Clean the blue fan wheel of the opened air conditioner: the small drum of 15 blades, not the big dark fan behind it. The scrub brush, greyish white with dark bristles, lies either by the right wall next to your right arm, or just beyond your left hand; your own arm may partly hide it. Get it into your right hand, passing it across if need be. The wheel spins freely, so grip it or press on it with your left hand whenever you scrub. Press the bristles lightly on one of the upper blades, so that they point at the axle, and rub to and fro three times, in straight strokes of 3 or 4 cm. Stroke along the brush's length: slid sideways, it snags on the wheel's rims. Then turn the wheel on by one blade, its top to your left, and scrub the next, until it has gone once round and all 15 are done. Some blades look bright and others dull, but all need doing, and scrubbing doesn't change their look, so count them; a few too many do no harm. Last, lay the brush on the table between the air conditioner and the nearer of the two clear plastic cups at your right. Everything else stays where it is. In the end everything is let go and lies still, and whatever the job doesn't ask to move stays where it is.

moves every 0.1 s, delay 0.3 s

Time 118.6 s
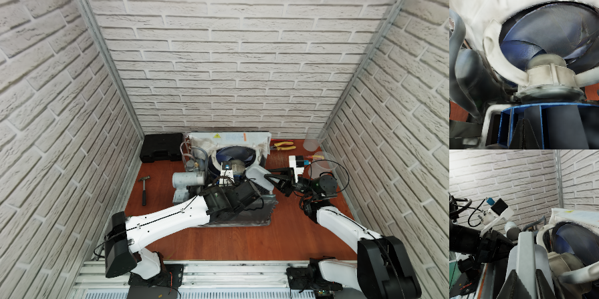C549 R539639343405486526523520595016 L503654345496553585600501504000

L496494500
L498495499
L498496499
L499496499
L499496500
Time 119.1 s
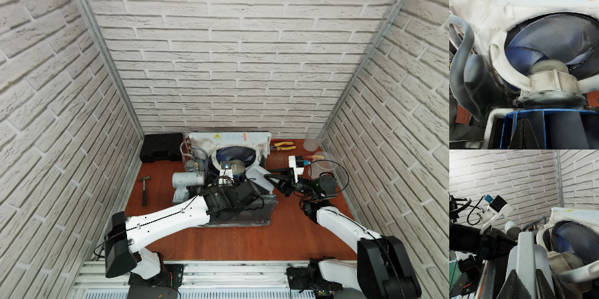C549 R539640343405486526523521595016 L502653345494551586600502506000

L500497500
hold
hold
hold
hold
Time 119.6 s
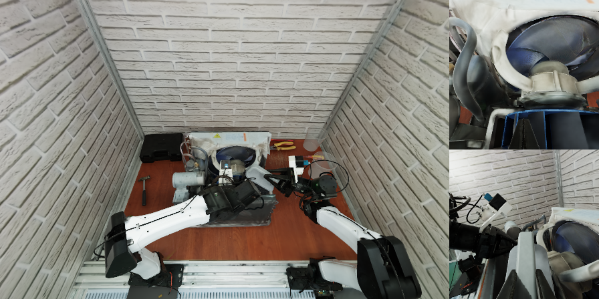C549 R539640343405486526523521595016 L502652345494551586600502506000

L513493501503507500500
L527486503506513500500
L526486503506512499500
L528495499501514499500
L531504493496517500500
L526514488491517501500
L521521485487516501500
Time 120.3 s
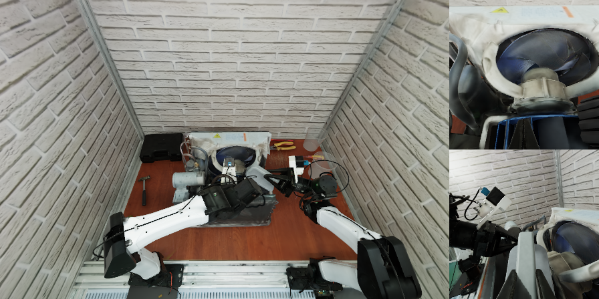C549 R539640343405486526523521595016 L506648347500547588600501499000

L515518488490511501500
L510513491493508501500
R500500501499500500490 L501511494495502501500
L495511495496498501500
L488514495495495501500
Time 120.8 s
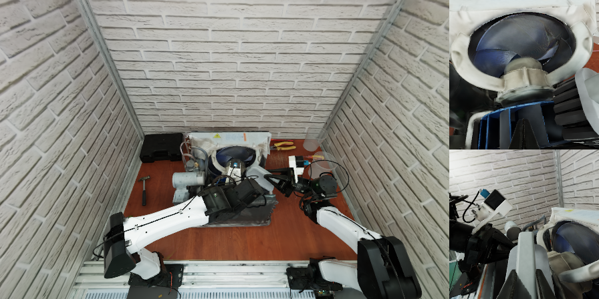C549 R539640343405486526523521595016 L511652344511555583599501487000

L483516494494492501500
R499501500 L481519493492492502500
R498503500 L481521492491493502500
R495510500 L487519492492496502500
R491517500 L493517493493499502500
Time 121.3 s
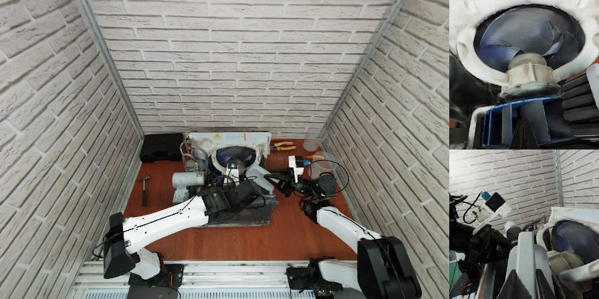C549 R539640343405486526523522595016 L507653343506556582600499493000

R493515501 L498515493494501502500
R493510501 L500513494495501502500
R489502503502498500490 L501513494495502501500
R483499505502496501490 L502512495495502502500
R477496507502495501490 L502512495496502501500
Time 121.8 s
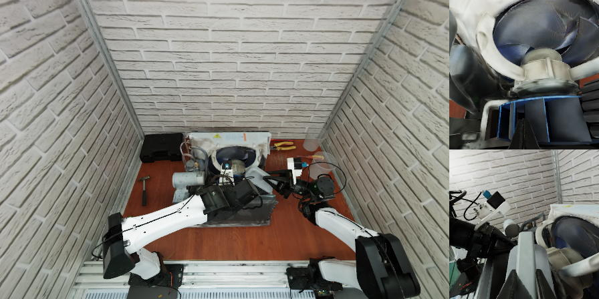C549 R538643343405486528524522594016 L503654343501559581600500499000

R474494508501494500490 L503511496496502501500
R474494507501494500490 L504509497497502500500
R474495507501495500490 L505508497497502500500
R487501505499497499490 L505508497497502500500
R500508502498500499490 L505508497497502500500
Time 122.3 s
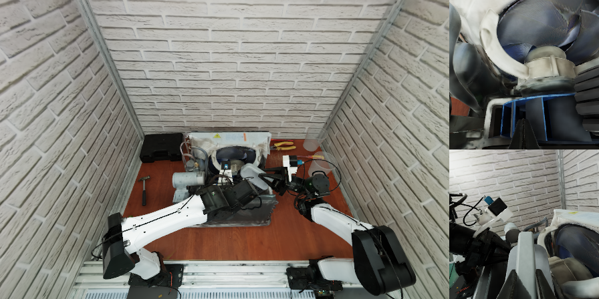C549 R532639345404484523520519596016 L502655342499560580600502500000

R510513499497502498490 L505508497497502500500
R515517496496502498490 L505507497498502500500
R518518493496502498490 L505507497498502500500
R517518491496501498490 L505507497497502500500
R503510493498498498490 L505508497497502501500
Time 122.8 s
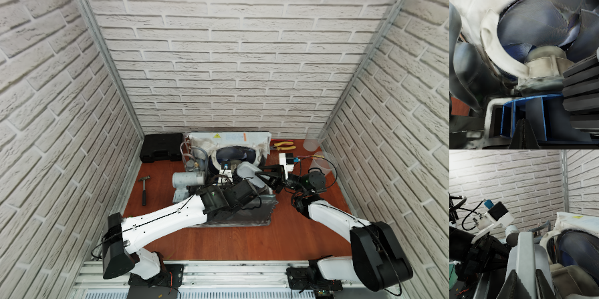C549 R533640346404483524521519596016 L502655342499560580600501500000

R490504496499495498490 L505508497497502501500
R480498500501493499490 L504508497497502501500
R475495502501492499490 L504507498497502501500
R473494505501492499490 L504507498497502501500
R473494506501493499490 L504507497497502501500
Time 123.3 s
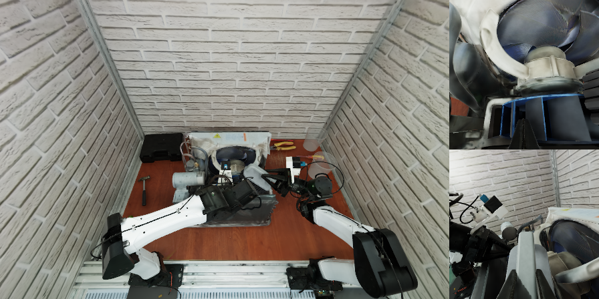C549 R536641345405484528524521595016 L502655342500559580600501500000

R487501503500497499490 L504507498497502501500
R500508500498500499490 L505507498497502500500
R510513498497502499490 L505507498497502500500
R515516495497502498490 L505507498497502500500
R517518493496502498490 L505507498497502500500
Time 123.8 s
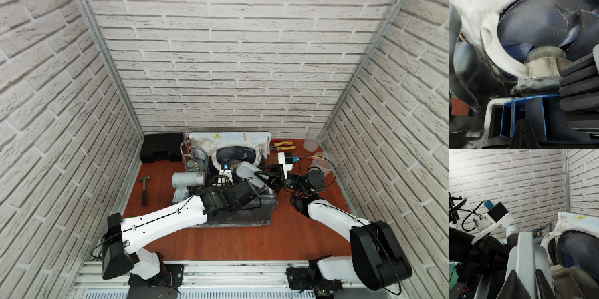C549 R530638346404483521518518597016 L502655342500560580600501500000

R517517491496501498490 L505507498497502501500
R503511493498498498490 L504507497497502501500
R490504497500495498490 L504507497497502501500
R481498500501493499490 L504507498497502501500
R475495503501492499490 L504507498497502501500
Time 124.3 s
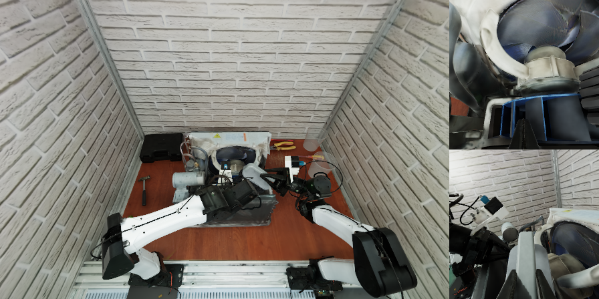C549 R537642345405484529525521595016 L502655342500559580600501500000

R473494504501492499490 L504507498497502501500
R473494505501493499490 L504507498497502501500
R487501503500496499490 L505507498497502501500
R500508501498499499490 L505507498498502500500
R510513498497502499490 L505507498498502500500
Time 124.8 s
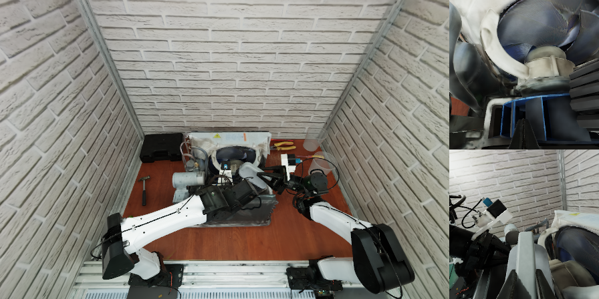C549 R531639345404484522519519596016 L502655342500560580600501500000

R514516495497502498490 L505507498497502500500
R518518493496502498490 L505507498497502501500
R517518491496502498490 L504507498497502501500
R515505491497500498490 L504507498497502501500
R511493492498498498490 L504507498497502501500
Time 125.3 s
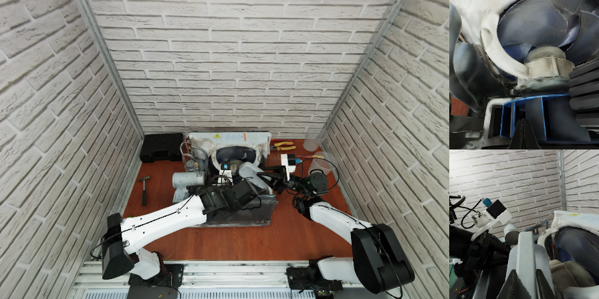C549 R534641345405484526523520595016 L502655342500559580600501500000

R507488494499496499490 L504507498497502501500
R502491496499496499490 L503506498498501501500
R498495498500496499490 L503505499499500501500
R497496498501497499490 L501501502502499501500
R497495498501497500490 L499498504504497501500
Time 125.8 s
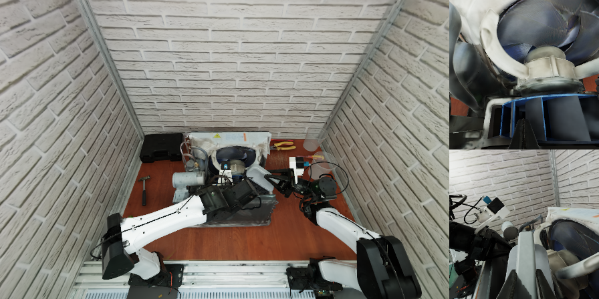C549 R540641344405486529526522594016 L502655342500559580600501500000

R497494498502497500490 L498495506506496501500
R497494498502497500490 L497493507507495501500
R497494498502497500490 L496490509508495502500
R497494498503497500490 L495488510510494501500
R498494499503498500490 L494486512511493501500
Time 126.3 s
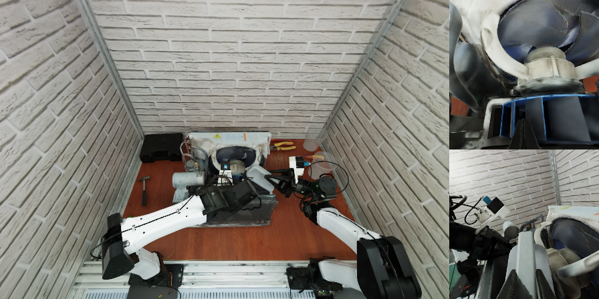C549 R540641344405486529525524594016 L502655342499559581600501500000

R498496500 L494485512511493501500
L494485512510494501500
L494486510509494501500
L494486510508494500500
L493487509508494501500
